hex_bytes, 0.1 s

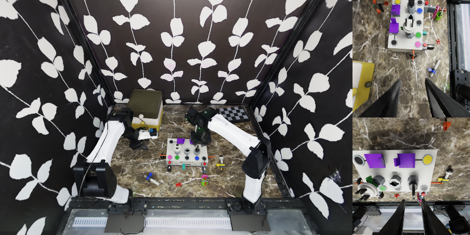R 131 710 387, -1 100 -1, 100 1 -4, 32. L -148 691 378, 50 86 2, 4 0 -100, 50. Camera 886, 1 77 63, 100 -1 0

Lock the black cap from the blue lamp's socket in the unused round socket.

8127EC84980D8207F8A9780080080080080080072D
